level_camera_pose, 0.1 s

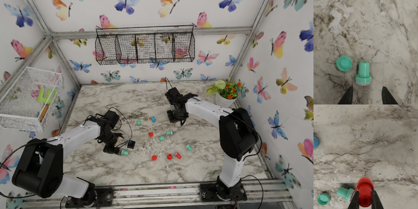R 97 721 465, -5 96 28, 96 -3 28, 16. L -200 753 296, 25 96 -7, -20 -2 -98, 42. Camera 808, -1 78 62, 100 1 0
R524680366495596528596497528016 L450688324525596493480498402042

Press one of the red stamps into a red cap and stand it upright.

R527680373489595531595501532000 L451689325524597493477499403041
